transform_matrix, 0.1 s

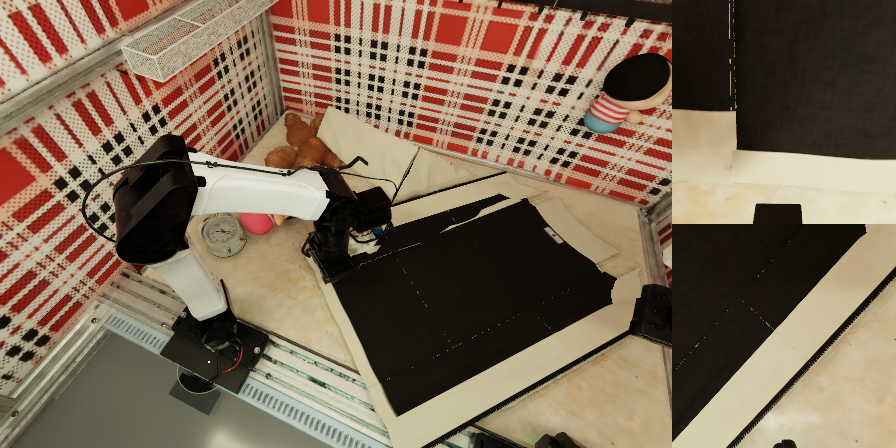R 218 -340 236, 41 0 -91, 1 -100 0, 0. L 189 136 79, -2 2 -100, -62 -78 -1, 17. Camera -116 -7 700, 55 24 -80, 40 -92 0
right matrix: 0.914 0.007 0.406 0.218 0.007 -1.000 0.002 -0.340 0.406 0.001 -0.914 0.236; gripper: 0.000
left matrix: 0.783 -0.622 -0.019 0.189 -0.622 -0.783 0.023 0.136 -0.029 -0.006 -1.000 0.079; gripper: 0.017

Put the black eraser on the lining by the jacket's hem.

right matrix: 0.913 0.007 0.407 0.218 0.007 -1.000 0.003 -0.340 0.407 0.000 -0.913 0.236
left matrix: 0.788 -0.616 -0.010 0.195 -0.616 -0.788 0.007 0.100 -0.012 0.001 -1.000 0.082; gripper: 0.002
